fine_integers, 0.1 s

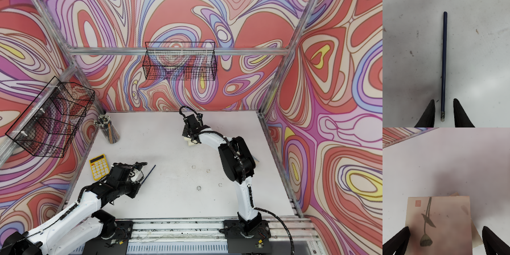R 492 -82 78, 64 3 -77, -19 -96 -19, 91. L 190 212 48, 43 -22 -88, -46 -89 0, 26. Camera -120 -60 878, 63 0 -77, -1 -100 0
49211,-8163,7797,-28282,3708,-10118,9140,19049,21154,4815,28541,-6887,7363,2571

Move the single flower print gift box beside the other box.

49613,-7741,7799,-28149,3608,-10303,9140,19055,21152,4819,28544,-6886,7358,2593
